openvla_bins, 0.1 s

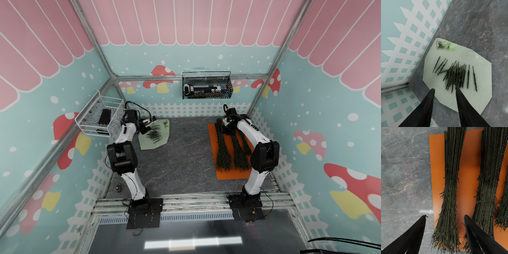R 250 52 918, -14 40 91, 99 7 12, 69. L -321 0 951, 24 5 97, 54 82 -17, 39. Camera 884, 2 -65 -76

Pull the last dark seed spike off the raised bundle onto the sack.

128 128 128 128 128 128 191 130 128 128 128 128 129 106
